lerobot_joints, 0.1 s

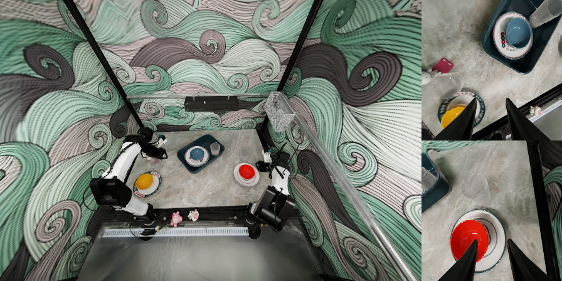R joints -35 74 49 -38 -29 -28, 291 -404 136, 61 16 -77, 5 -98 -17, 49. L joints -2 90 86 -72 15 15, 322 245 209, 23 -29 -93, -36 -91 20, 50. Camera -135 -70 894, 65 0 -76, -1 -100 -1
{"right_j1.pos": -35.0, "right_j2.pos": 74.1, "right_j3.pos": 49.3, "right_j4.pos": -37.5, "right_j5.pos": -28.6, "right_j6.pos": -27.5, "right_grip.pos": 52, "left_j1.pos": -1.7, "left_j2.pos": 89.8, "left_j3.pos": 86.3, "left_j4.pos": -72.2, "left_j5.pos": 15.4, "left_j6.pos": 14.8, "left_grip.pos": 54}

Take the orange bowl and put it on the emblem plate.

{"right_j1.pos": -36.2, "right_j2.pos": 74.3, "right_j3.pos": 52.8, "right_j4.pos": -42.9, "right_j5.pos": -30.5, "right_j6.pos": -29.4, "right_grip.pos": 53, "left_j1.pos": -1.7, "left_j2.pos": 89.8, "left_j3.pos": 86.3, "left_j4.pos": -72.2, "left_j5.pos": 15.4, "left_j6.pos": 14.8, "left_grip.pos": 54}
